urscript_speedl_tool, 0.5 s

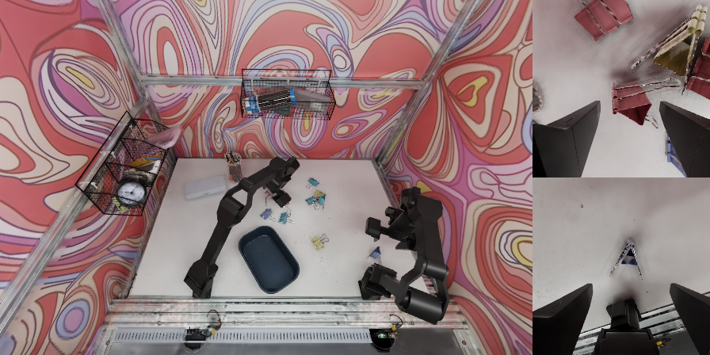R 440 749 326, 0 100 -1, 93 0 -37, 71. L 21 831 605, -23 94 25, 64 34 -69, 55. Camera 883, 1 76 64, 100 -1 0

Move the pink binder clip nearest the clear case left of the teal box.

speedl(in_tool([0.000, 0.000, 0.000, 0.00, 0.00, 0.00]), a=5) # right
rq_move(44) # right
speedl(in_tool([0.000, -0.002, 0.015, 0.00, -0.01, -0.01]), a=5) # left
rq_move(255) # left
